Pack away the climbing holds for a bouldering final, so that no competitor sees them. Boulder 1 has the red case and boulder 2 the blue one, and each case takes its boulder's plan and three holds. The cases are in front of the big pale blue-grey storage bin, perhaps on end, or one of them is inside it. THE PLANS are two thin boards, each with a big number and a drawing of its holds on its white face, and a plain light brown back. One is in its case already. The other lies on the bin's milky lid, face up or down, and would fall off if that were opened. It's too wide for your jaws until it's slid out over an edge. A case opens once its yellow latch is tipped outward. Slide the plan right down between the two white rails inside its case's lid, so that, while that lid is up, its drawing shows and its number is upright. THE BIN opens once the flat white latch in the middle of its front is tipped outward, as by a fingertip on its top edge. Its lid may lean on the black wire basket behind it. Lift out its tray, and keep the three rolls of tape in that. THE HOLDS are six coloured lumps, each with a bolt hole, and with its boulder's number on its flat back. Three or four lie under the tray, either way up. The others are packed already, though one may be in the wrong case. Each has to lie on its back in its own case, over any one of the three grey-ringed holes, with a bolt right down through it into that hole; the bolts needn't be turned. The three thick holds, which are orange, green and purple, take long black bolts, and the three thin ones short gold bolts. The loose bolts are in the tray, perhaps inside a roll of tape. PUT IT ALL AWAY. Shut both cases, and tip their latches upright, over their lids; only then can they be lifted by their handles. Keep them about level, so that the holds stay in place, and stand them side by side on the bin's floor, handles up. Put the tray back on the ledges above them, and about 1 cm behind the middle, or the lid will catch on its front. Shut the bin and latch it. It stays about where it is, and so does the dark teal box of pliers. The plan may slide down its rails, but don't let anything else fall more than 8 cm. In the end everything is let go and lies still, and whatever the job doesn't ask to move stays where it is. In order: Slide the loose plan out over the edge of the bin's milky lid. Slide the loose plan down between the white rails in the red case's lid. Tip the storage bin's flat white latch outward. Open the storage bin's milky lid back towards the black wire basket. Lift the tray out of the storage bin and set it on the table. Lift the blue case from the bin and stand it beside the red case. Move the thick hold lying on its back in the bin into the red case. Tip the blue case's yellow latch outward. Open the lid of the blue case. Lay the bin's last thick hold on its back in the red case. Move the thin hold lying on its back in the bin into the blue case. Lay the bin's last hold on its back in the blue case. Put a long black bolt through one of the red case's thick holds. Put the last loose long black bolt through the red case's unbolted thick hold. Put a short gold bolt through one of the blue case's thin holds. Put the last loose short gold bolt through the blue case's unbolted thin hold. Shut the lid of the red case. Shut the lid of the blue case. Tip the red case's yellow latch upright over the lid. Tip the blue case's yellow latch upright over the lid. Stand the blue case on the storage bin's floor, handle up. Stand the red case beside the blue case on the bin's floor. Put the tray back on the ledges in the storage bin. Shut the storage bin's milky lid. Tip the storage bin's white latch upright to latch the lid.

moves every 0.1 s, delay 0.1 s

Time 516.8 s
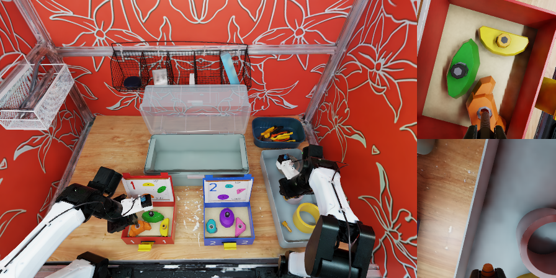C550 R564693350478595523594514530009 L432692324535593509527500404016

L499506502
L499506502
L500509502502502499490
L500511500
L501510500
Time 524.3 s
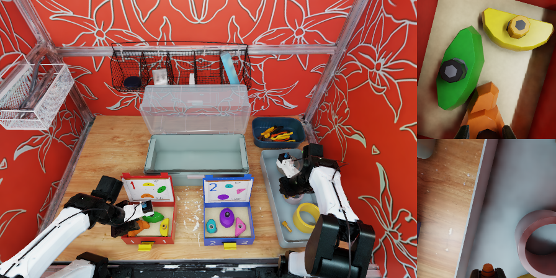C550 R564692351478595524595515529009 L431704325536592512526502403029

R485491504495503505492 L497501495497499501500
R485492503494503505492 L497501495
R485492504493504505492 L498501495
R486491505493504505492 L498501496
R479485509491505506492 L498494497
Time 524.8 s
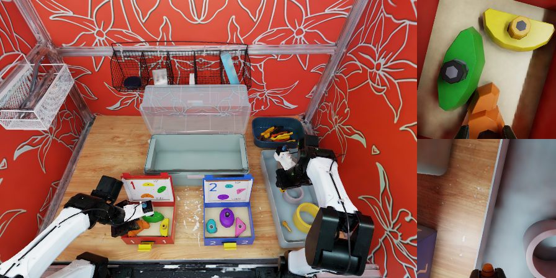C550 R560688356475594522595520525009 L431704325536592512526503403029

R472480511489507508492 L498487497
R467477513488508510492 L498481497
R460474512485511512492 L501466501
R454472512482513513492 L503454507504499499500
R451475508482513513492 L512452511509497498500
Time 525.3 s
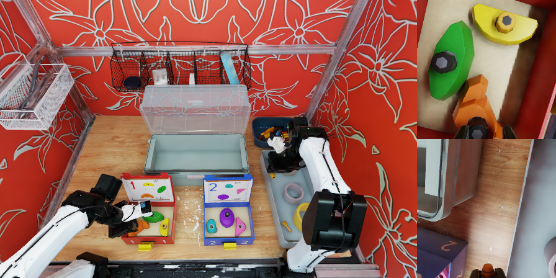C550 R550678366467593516594530516009 L430699323534594508527498404029

R452480503482513512492 L519458512512494496500
R457485497482513510492 L523464512513492496500
R457488495482513509492 L524466517514489495500
R455489496484512509492 L526464524517487493500
R456490496484512509492 L527463528519486492500
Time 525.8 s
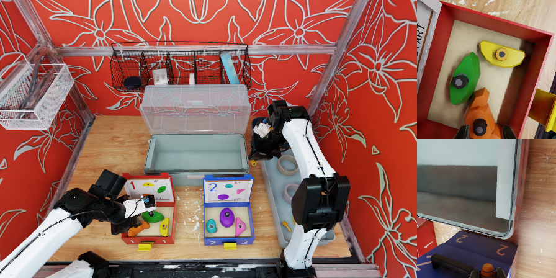C550 R533669372457590508590544499009 L437688323535592517530507405029

R454491495485512509492 L529460531521485491500
R454491495485512508492 L530457533522484490500
R454492493485512508492 L530456533522484489500
R454493493485511508492 L531454534522484489500
R454495491484512508492 L531453534523484488500
